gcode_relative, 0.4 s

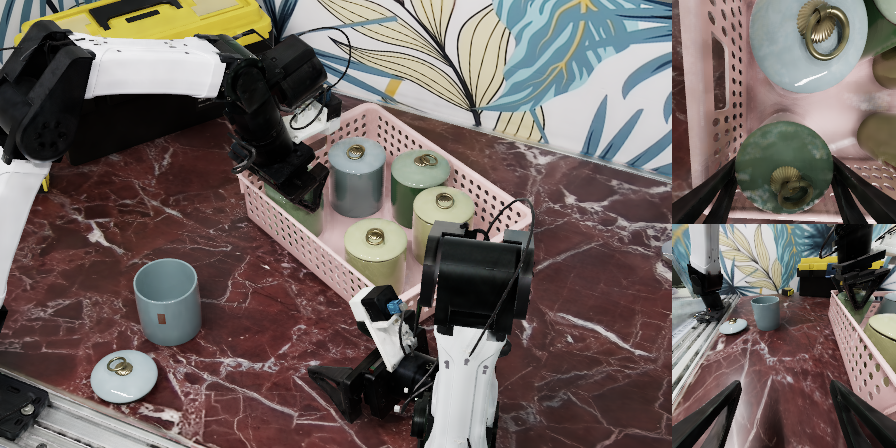R 203 -100 63, 21 95 -21, 97 -22 -2, 89. L 423 80 79, 30 -12 -95, -38 -92 -1, 89. Camera -595 -475 1060, 67 32 -67, 42 -91 -1

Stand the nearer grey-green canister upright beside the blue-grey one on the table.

T1 G91 G1 X0.0 Y0.0 Z0.0 A0.0 B0.0 C0.0 S89.4
T2 G91 G1 X-0.6 Y0.0 Z-13.8 A0.2 B0.0 C-0.1 S89.3
